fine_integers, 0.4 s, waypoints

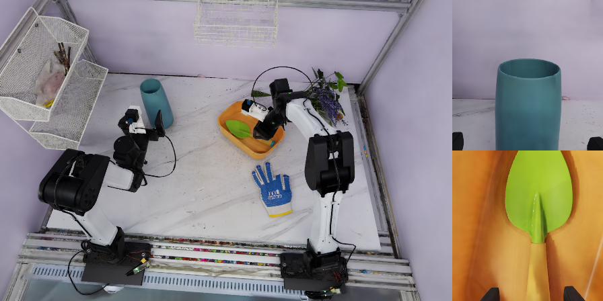R 447 -128 76, 16 37 -92, 90 -43 -2, 45. L 425 263 177, 100 -1 7, 0 -100 0, 88. Camera -116 -36 915, 49 2 -87, 7 -100 1
44707,-12781,7613,-24248,-15200,-4911,4533,42467,26296,17730,21423,-107,22973,8800

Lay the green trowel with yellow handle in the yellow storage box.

41682,-13974,14905,-24358,-15215,-4945,4634,42477,26294,17747,21456,-70,23016,8800
